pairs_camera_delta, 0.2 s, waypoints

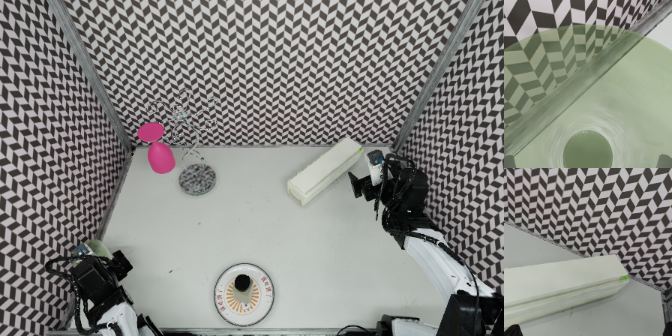R 336 2 819, -16 -56 81, 91 -41 -10, 93. L -440 287 812, -56 -10 82, 73 -54 43, 94. Camera 888, -1 -64 -77

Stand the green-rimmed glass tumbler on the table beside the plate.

R: position x=+0 y=+0 z=+0 rotation rx=+0.1 ry=+0.1 rz=-0.1 grip=+1 | L: position x=-7 y=-9 z=+1 rotation rx=+2.4 ry=-1.5 rz=+1.2
